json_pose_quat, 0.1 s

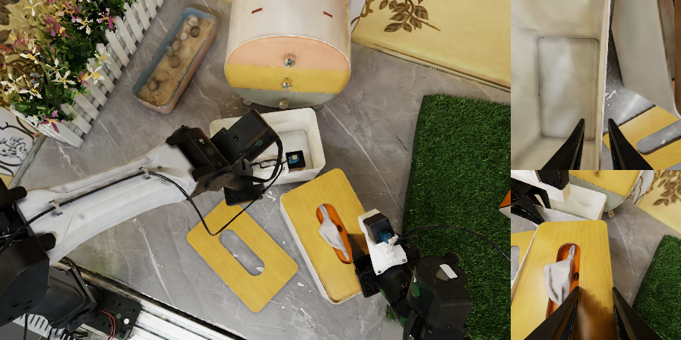R 299 -129 108, 61 50 -62, 70 -70 12, 45. L 332 90 59, 22 -25 -94, -85 -52 -6, 31. Camera 162 13 742, 27 12 -96, 37 -93 -1
{"right": {"position": [0.299, -0.129, 0.108], "rotation": [0.118, -0.820, -0.368, -0.422], "gripper": 0.045}, "left": {"position": [0.332, 0.090, 0.059], "rotation": [0.056, 0.859, -0.484, 0.157], "gripper": 0.031}}

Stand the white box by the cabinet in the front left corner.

{"right": {"position": [0.303, -0.126, 0.115], "rotation": [0.096, -0.833, -0.368, -0.403], "gripper": 0.039}, "left": {"position": [0.332, 0.091, 0.060], "rotation": [0.056, 0.859, -0.485, 0.157], "gripper": 0.018}}
